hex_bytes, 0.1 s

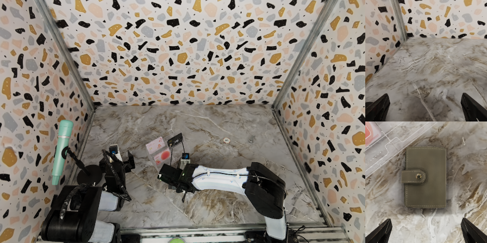R 25 832 366, 3 88 47, 100 -1 -4, 91. L -284 779 460, -27 25 93, 96 6 27, 92. Camera 893, 1 76 65, 100 -2 0

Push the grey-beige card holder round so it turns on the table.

7FB8067F8800800800000800800800800800800000
